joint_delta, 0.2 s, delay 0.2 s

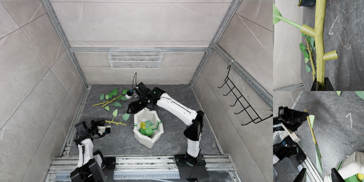R joints 49 111 115 -63 -26 17, 259 97 250, -3 63 -77, 61 -60 -52, 37. L joints 30 52 17 -9 50 113, 259 306 112, 78 -44 -45, -51 -2 -86, 9. Camera -127 77 902, 65 -3 -76, -4 -100 1

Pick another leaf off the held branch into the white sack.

R519557507501481467501 L500500500500500500491
